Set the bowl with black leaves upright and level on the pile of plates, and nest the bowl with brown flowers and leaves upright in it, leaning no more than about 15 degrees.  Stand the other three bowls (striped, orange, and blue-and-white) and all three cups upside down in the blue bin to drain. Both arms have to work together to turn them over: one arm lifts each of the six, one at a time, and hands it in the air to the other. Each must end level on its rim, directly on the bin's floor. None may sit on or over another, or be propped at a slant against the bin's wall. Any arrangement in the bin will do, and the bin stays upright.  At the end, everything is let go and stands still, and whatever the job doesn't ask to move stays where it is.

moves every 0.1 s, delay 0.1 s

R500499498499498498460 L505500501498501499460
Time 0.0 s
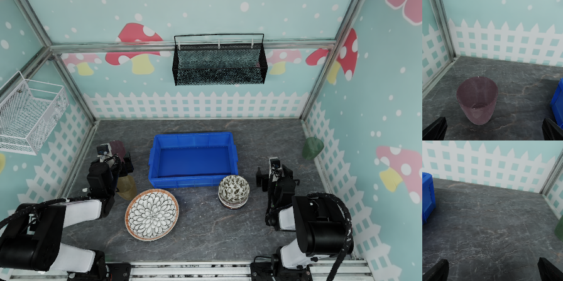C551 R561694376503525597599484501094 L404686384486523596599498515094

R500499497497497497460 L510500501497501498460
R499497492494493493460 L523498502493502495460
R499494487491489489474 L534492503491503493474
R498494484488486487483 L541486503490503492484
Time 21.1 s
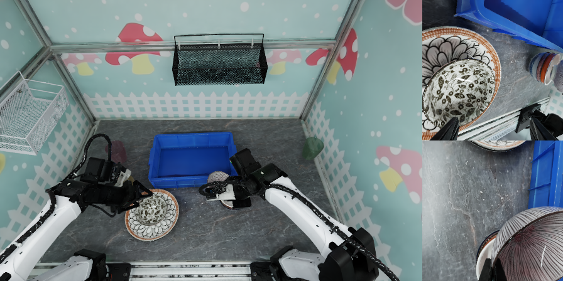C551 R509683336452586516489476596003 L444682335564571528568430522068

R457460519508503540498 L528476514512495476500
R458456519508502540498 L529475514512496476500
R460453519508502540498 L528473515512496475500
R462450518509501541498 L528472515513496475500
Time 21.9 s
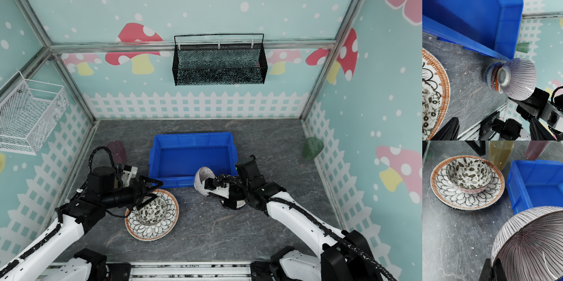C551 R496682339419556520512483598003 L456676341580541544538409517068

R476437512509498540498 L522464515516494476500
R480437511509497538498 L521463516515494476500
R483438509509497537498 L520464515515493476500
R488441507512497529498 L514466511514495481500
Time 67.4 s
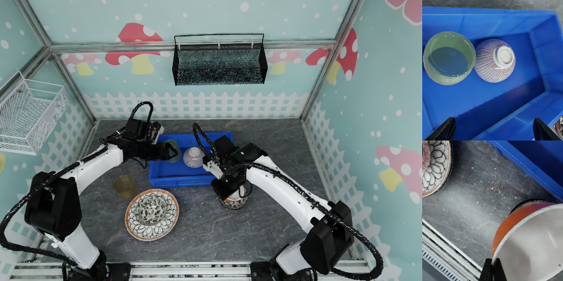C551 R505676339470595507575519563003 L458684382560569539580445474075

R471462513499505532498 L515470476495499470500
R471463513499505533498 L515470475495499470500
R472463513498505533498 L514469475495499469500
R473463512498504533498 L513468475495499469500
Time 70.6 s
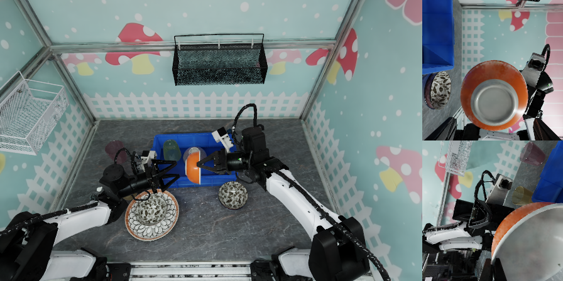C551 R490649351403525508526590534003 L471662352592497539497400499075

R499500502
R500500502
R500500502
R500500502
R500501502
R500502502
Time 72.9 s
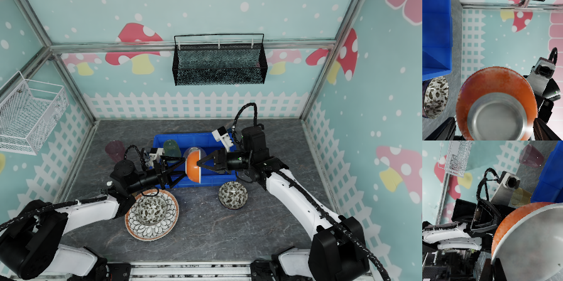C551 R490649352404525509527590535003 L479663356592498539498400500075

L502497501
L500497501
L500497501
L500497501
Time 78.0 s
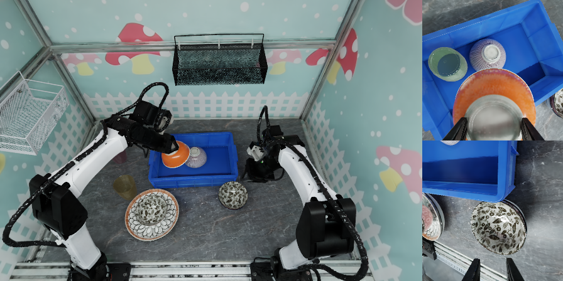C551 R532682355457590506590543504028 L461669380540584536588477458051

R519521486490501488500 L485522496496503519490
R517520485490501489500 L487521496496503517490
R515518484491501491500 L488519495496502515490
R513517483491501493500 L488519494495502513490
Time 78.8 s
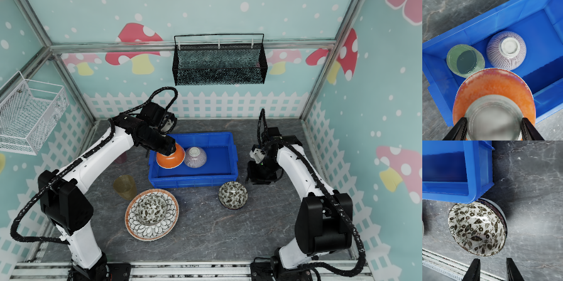C551 R536687354467594504595533502028 L458673382526589537589493455051

R508516485492501495500 L492523493494501509490
R507514485492501496500 L492522492494501508490
R506513484492501496500 L492521492494501507490
R506512484492501497500 L493520492494501506490
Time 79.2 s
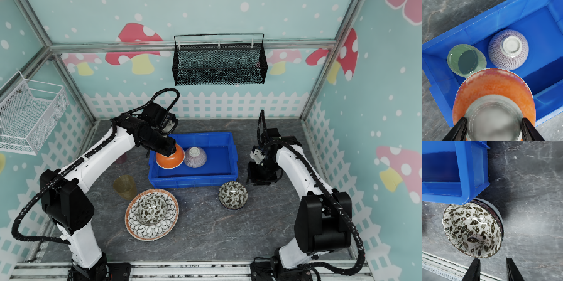C551 R537688355469595504595531502028 L458674382525589537589495454051

R506512484492501497500 L493520492494501506490
R505510486493501497500 L494519492494500506490
R504506489494501498500 L494515492495500504490
R502503492496501499500 L496508493496500503490
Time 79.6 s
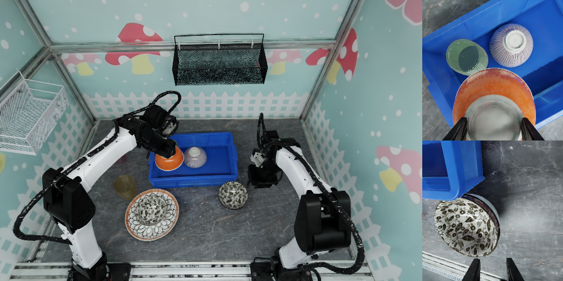C551 R538691352471596499596529501028 L457678381521592534589497454051

R501501495 L497502495
R500500497 L499499498
L500498500
L501497501
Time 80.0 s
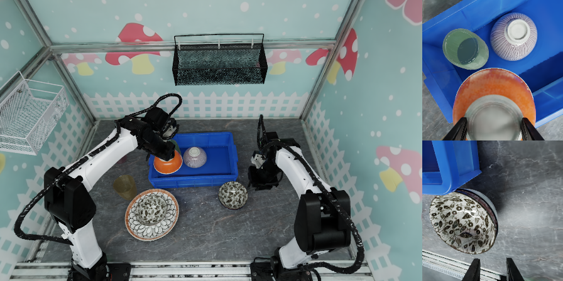C551 R538691351472596497596528499028 L456679379519593532589497454051

L501497501
L501497502
L501497502
L501497502
L501497502
L501497502
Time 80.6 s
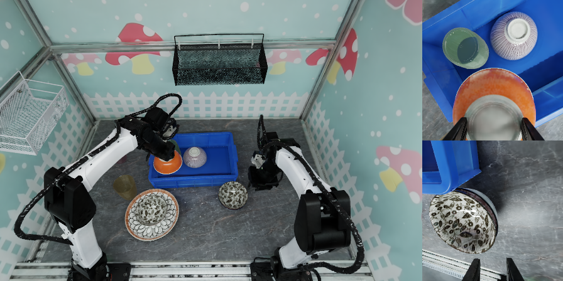C551 R538691350472596497596528499028 L456679379519593532589497454051

L501499501
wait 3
R500501502 L502503503502500499490
R499503503502500500500 L503505506503500499490
R498507503 L504514507503500499490
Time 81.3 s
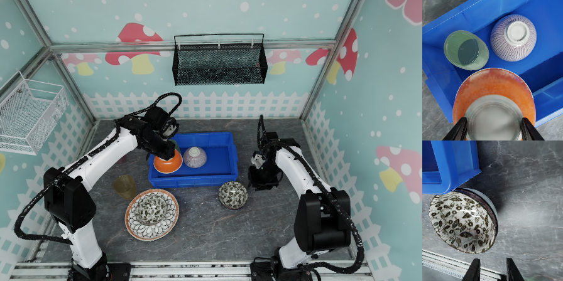C551 R538691350472596497596528499028 L457678380520592533589497454051

R497511503 L504523507503500500490
R496512504 L502531505
R495513505 L502533505
R494514506503499500500 L502533506
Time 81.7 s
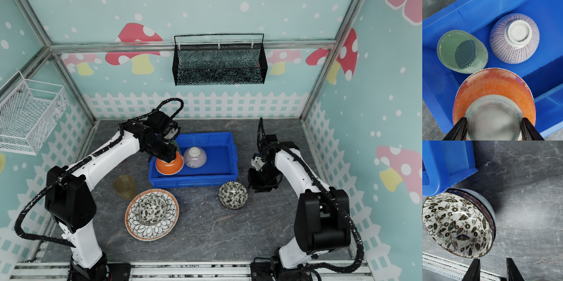C551 R538695350472596497596528498028 L457686381520592533588498453051

R493515506503499500500 L502533506503500499490
R493515506 L501532505503500499490
R494514506 L501529504503499499490
R494511506 L501522505503499499490
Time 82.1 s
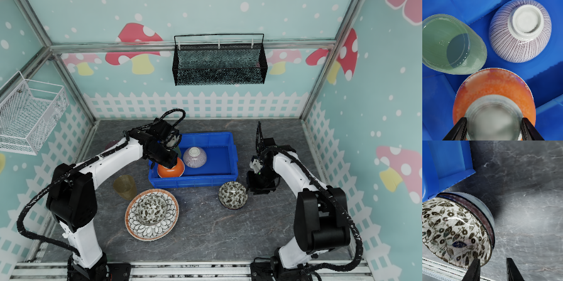C551 R537699350472596497596528498028 L457696380520592533588498453051

R494510505 L501518504503500499490
R495509504 L500516503
R495508503 L499516501
R496507504 L499515499
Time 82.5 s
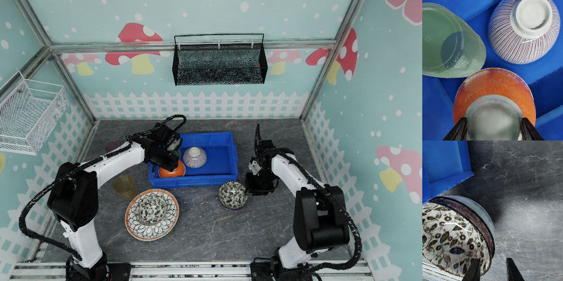C551 R537701350472596498596528498028 L457700381520592534588498453051

R496506504 L499514500501499500490
R496505503 L499511500
R496506502 L498512499
R496506502 L498513498500500501490
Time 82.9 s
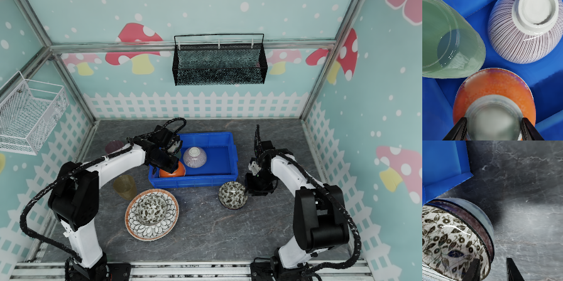C551 R536702350471596499596528498028 L457702381520592535588498453051

R496506502 L497514497
R496504502 L498510498
R496503502 L498509498
R497503502 L498507499
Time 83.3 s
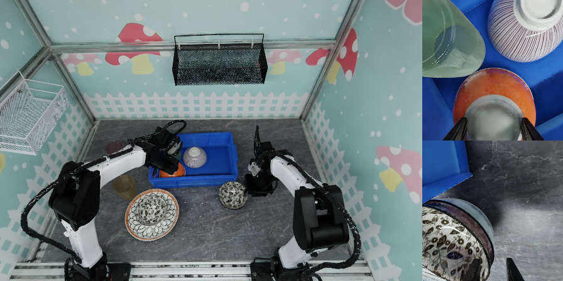C551 R536703350472596498596528498028 L457704381520592534588498453051

R497503502 L498507499
R498502502 L498507498
R499501502 L498507498
R499501501 L498506498
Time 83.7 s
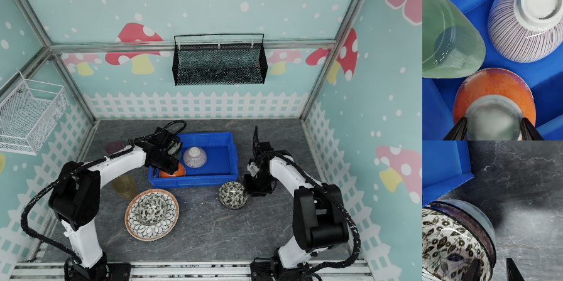C551 R535704350471596499596529499028 L457705381520592534588498453051

L499503500
hold
hold
hold
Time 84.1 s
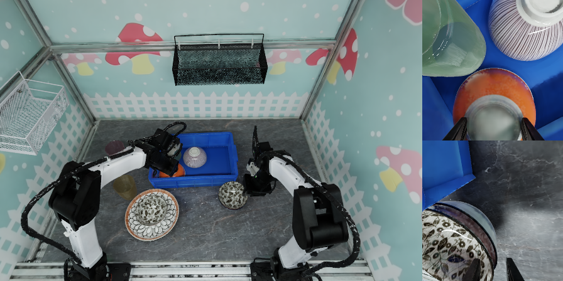C551 R535704351472596499596528500028 L457705380519592535589499454051

hold
hold
R501500500499500500473 L500501499499500500519
R500500500499500500473 L500501499499500500519
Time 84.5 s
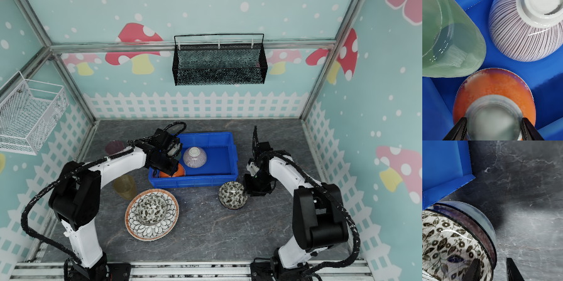C551 R535704351472596499596528499011 L457706381519592535589499454052

R500500500499500500490 L500500499499500500517
hold
hold
hold
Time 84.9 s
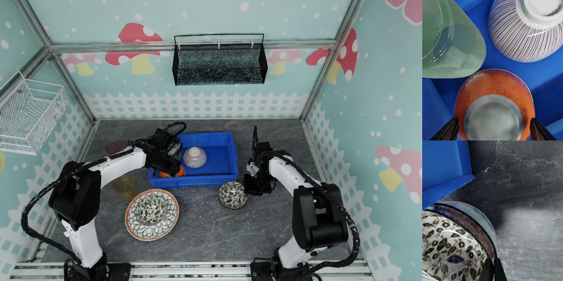C551 R535704351472596499596528499003 L457705381520592535589499454069

hold
hold
hold
hold
hold
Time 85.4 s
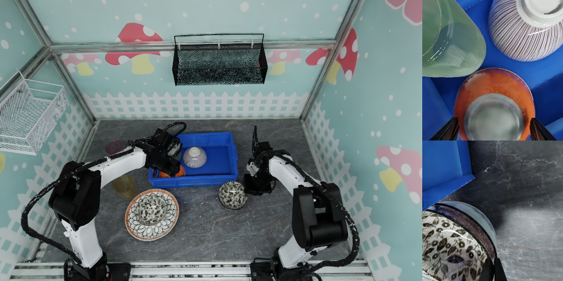C551 R535704351472596499596528499003 L456706380519592534589499454069

hold
hold
hold
hold
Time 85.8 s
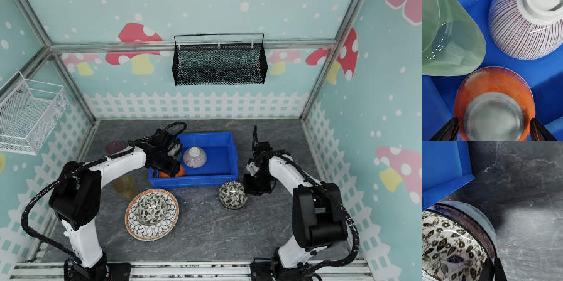C551 R535704351472596498596528499003 L456706380519592534589499454069

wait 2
R501491500 L500495501
R501483500 L500489501
R500462500 L497476503
R499442501 L494466504500500501500
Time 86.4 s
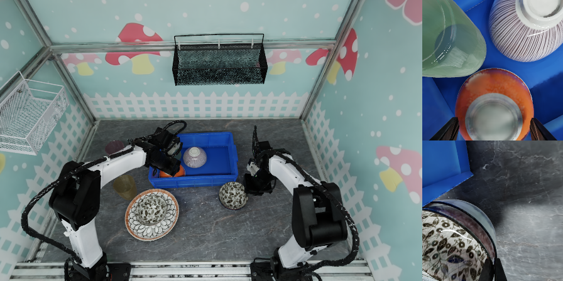C551 R536701350473596496596527498003 L457703381519592534589499454069

R497426501503500502498 L486459506499500503500
R496419497503500502498 L477457508498501504500
R483434494502500502498 L469466506497501505500
R471452492501499502498 L466478502496501506500
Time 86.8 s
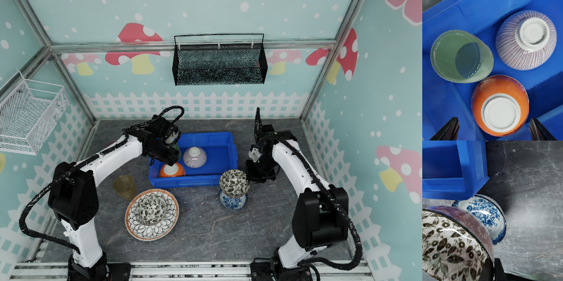C551 R535680355473596500596527499003 L453688387518591537589501454069

R461468492500499501498 L468489498494502506500
R456480495501501501498 L470493498494503506500
R455487502502503502498 L470494501495503504500
R455492505503504502498 L469496501496503504500
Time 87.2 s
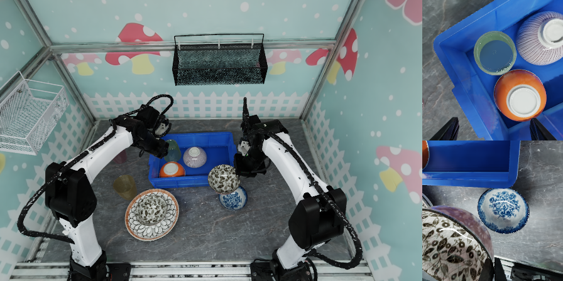C551 R521674352475597497597525503003 L443684388514593534589504454069

R465491508505504503498 L477499499496503502500
R463491510506504504498 L479500499497503502500
R459490510507504504498 L478501501497503501500
R451490509508503505498 L473500503497502501500
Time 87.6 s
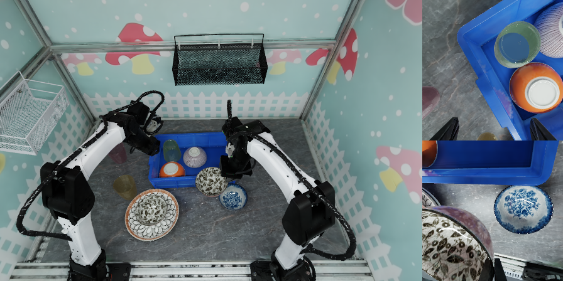C551 R511675351478597496597523502003 L435683389511594532588505453069

R459490509508503505498 L478500503498502501500
R460490507507504506498 L478501502498502501500
R458490506507504506498 L479502501498503500500
R451490505507503506498 L475502502497503500500
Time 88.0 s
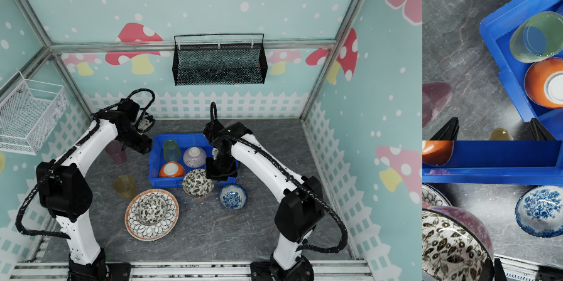C551 R500676350479598497598521502003 L427683391510595530588506453069

R457490504507502506498 L478502502498502500500
R457491502506503507498 L478502502498502500500
R457491501506504507498 L479504501498503500500
R451491499506504507498 L476504502498503500500
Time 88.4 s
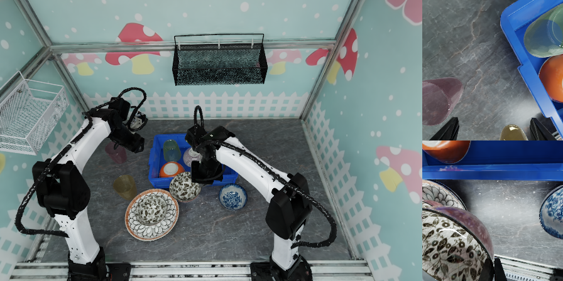C551 R489678347480598497598520502003 L419683392509595529588506453069

R457490500506502507498 L479504502498503500500
R457491497505503508498 L479504502498503499500
R457491496505503508498 L479504502498503499500
R452492493505503508498 L476505502498503499500
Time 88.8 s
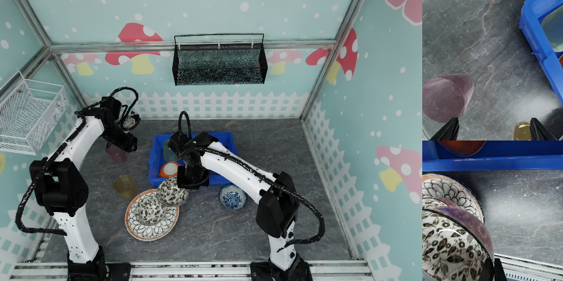C551 R478680343480598497598520502003 L411684394508596528588506452069

R457491495505502508498 L480504501
R460493495504503508498 L483506501498502499500
R465493497504503508498 L487507501498503499500
R465494498504503509498 L487507502498503499500
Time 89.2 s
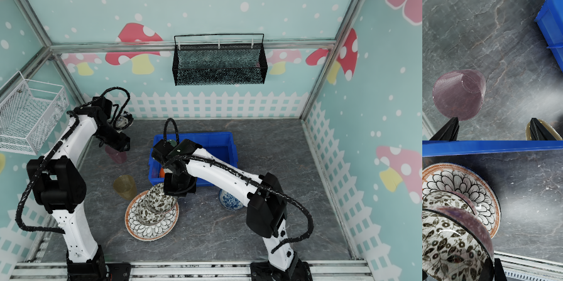C551 R469682338481598496598519501003 L404686395508596527588506452069

R467494498504502509498 L487507501
R469492498504502509498 L490506501
R472489501505502509498 L493504500
R475489503505502510498 L496504500
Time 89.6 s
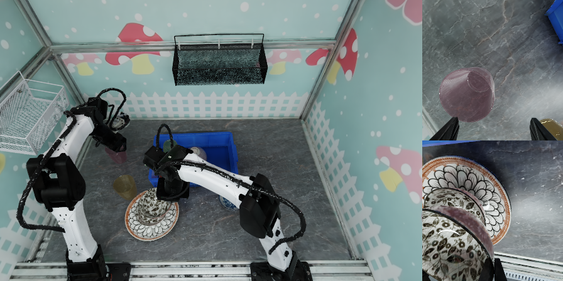C551 R464685335482598496598518500003 L400688395507596525587506451069

R477489504505501510498 L496504501
R479491504504501509498 L496504501
R480494503504501508498 L496505502
R480496502504500508498 L496505502
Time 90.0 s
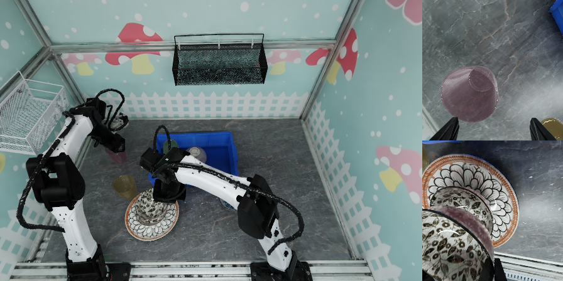C551 R461686335480598496598520499003 L399689395508597525587506451069

R481494502504500508498 L497504502
R483492503504500508498 L499503502
R486493504503501507498 L500502502
R487493504503501507498 L501502502
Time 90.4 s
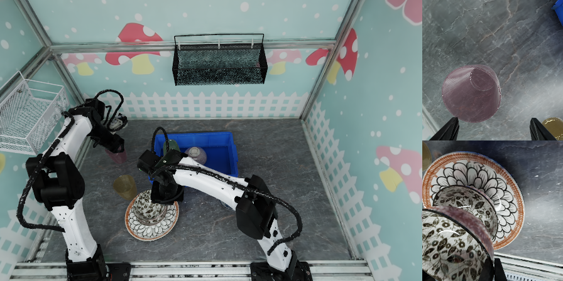C551 R460686334479598497598521500003 L398689395508597524587505451069

R487492504503500507498 L501502502
R487492504504500507498 L500502502
R489492504503500506498 L500502501
R492493502503500505498 L500503500
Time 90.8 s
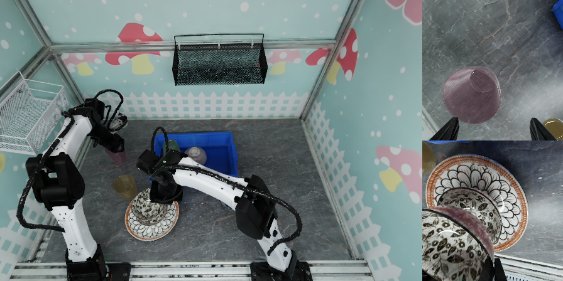C551 R458686335476597498597524499003 L398689396509596525587505450069

R496494501502500504498 L501503500
R498495501 L501503499
R500493500 L501503498
R500491501 L500503498
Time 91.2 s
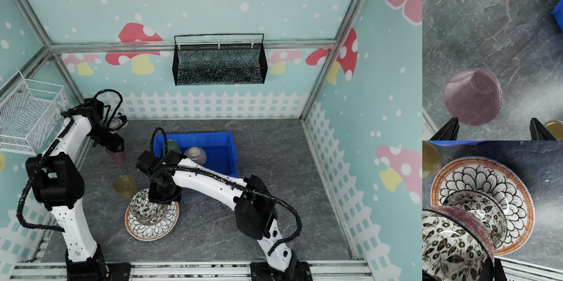C551 R456687335475597499597525500003 L398689397509596526587505450069

R501491500 L500502498
R501492500 L500502498
R501495500
hold
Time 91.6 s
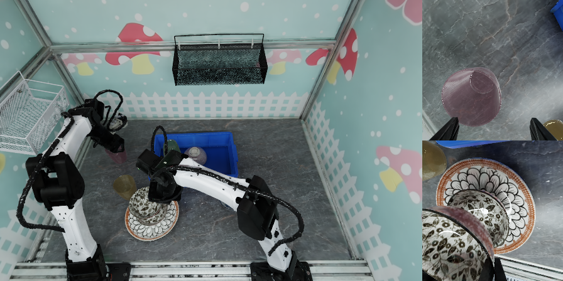C551 R456684335473596500596527500003 L398690396510596525587504450069

hold
R501502500
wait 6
R498504502 L501502503501499501460
R496507503501500502498 L502504505502499501460
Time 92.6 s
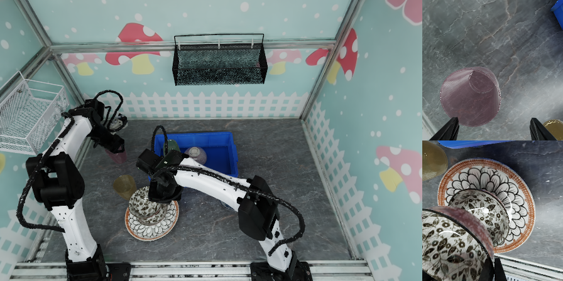C551 R457684335473596500596527500003 L398690396510596525587504450059

R496517503 L504514506502499501478
R497524503 L505519506
R497517504 L504517505
R495510505502500504498 L505514507
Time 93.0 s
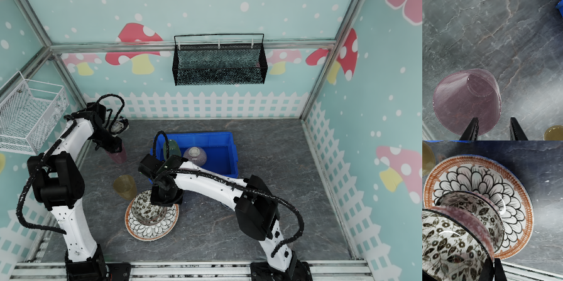C551 R458693334475597499597525500003 L398695396510596525587504450028

R494506505502500505498 L504513507501499501500
R496507504502500504498 L503514506
R497505503501500503498 L503514505
R497503502501500503498 L503513503
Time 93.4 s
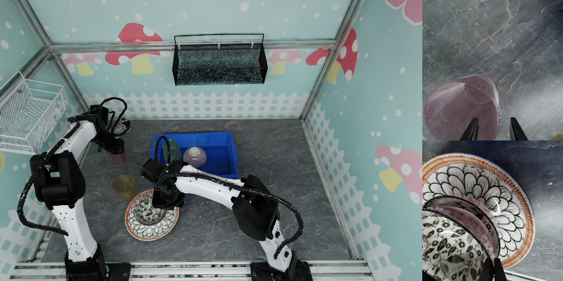C551 R458697334475597499597525500003 L399699398510596526587505450028

R496500503502500503498 L503510503
R498501502501500503498 L502509502
R498502502 L502510503499499501500
R499503501 L502511502
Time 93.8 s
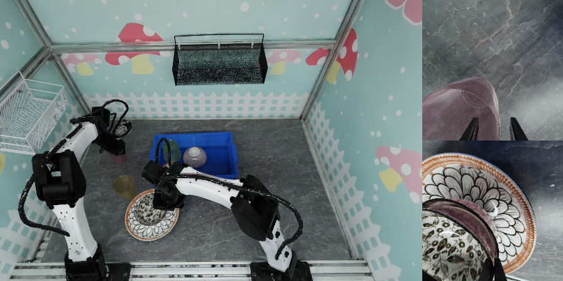C551 R458699335474596500596526500003 L399701398510596526586505450028

L502509501
R499499501 L502506501
R499497501 L502504501
R499496501 L502503501
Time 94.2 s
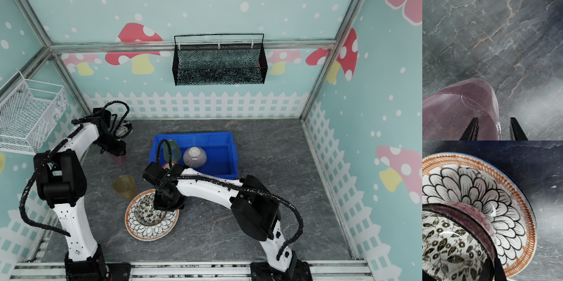C551 R458700335473596500596527500003 L399702398510596526586505450028

R499496501 L502503500
R499497501 L502503500
R499497501 L502503500
R499497501 L501503500
R500498500
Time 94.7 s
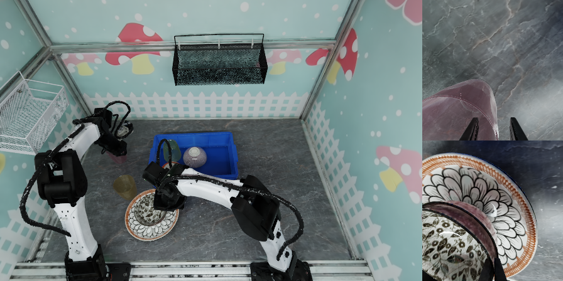C551 R458699335472596501596528500003 L400703398509596525587505450028

hold
hold
hold
hold
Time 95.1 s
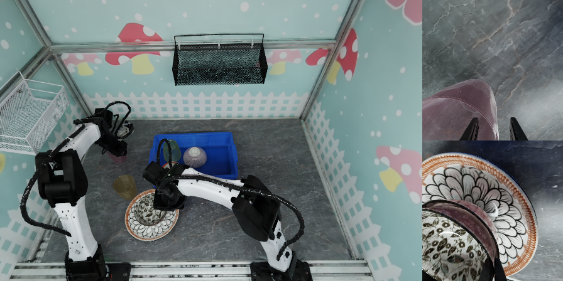C551 R458699335472596500596528500003 L400703399509596525587505451028

hold
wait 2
R500500501500500500526 L500500500500500500472
R500500501500500500526 L499499500500500500472
R500500501500500499518 L500500500500500500490
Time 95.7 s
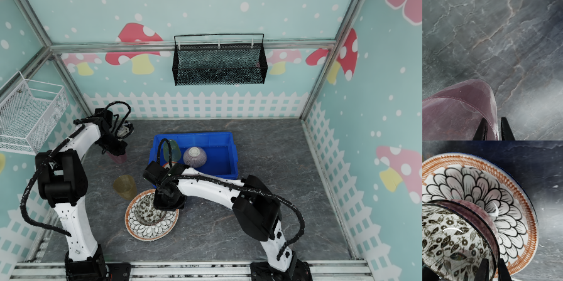C551 R457698335470595500595530500027 L400703399508596526587506451004

R502504500
R503505499499500497500
R503505500
R502505499
R502505500
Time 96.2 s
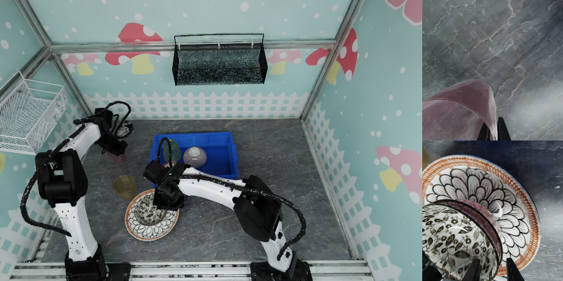C551 R457698335470595501595530500028 L400703399508596526587506451004

R502505500
R501506500
R501506500
R501505500
